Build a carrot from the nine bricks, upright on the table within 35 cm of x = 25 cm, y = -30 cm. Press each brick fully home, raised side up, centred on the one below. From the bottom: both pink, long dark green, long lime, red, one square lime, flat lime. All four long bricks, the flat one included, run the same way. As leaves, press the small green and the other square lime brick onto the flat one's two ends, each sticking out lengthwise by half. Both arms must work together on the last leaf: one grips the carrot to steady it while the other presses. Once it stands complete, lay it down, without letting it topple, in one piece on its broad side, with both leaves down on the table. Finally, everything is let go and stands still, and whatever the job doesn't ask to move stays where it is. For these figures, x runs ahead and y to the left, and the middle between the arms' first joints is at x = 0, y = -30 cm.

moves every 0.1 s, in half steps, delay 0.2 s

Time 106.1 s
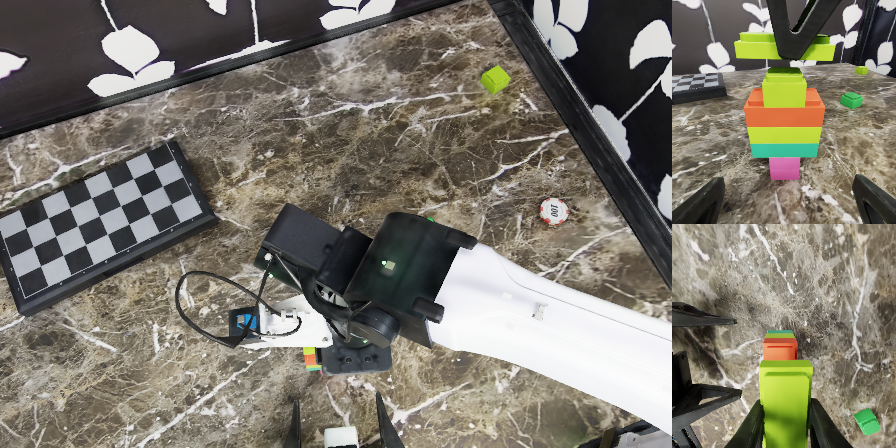C567 R494661285483599502493497600030 L495679270493510599600499508092

R502506494
R502504494
R502504494
R502504494
R503504497
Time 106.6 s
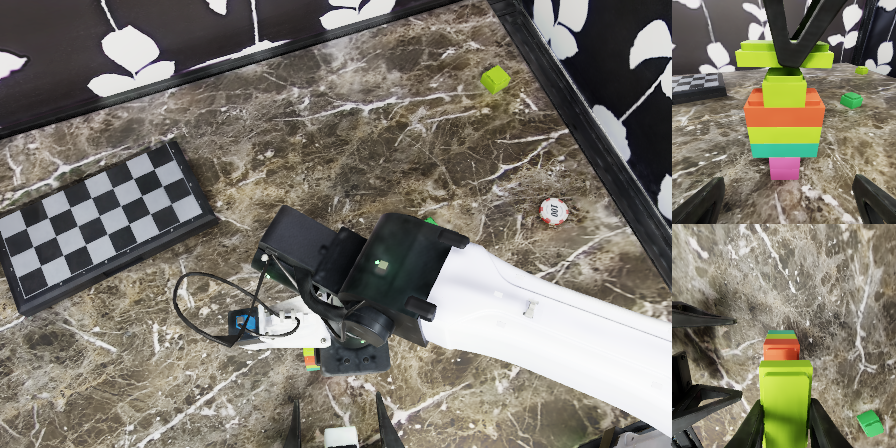C567 R494661284484599501493498600030 L495679270493510599600499508092

R503504499
hold
hold
hold
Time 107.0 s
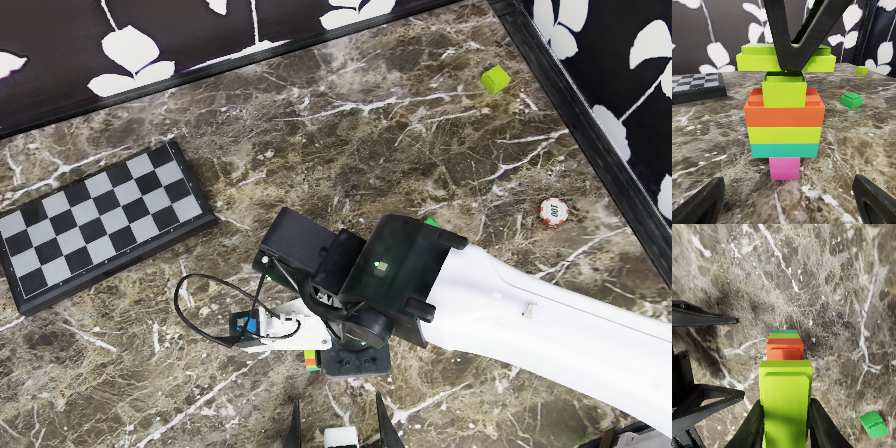C567 R494662284484599500492499600030 L495679270493510599600499508092

hold
R499502502
R497504501
R499504502
R499504502
R497504501
R495502502
R494502504
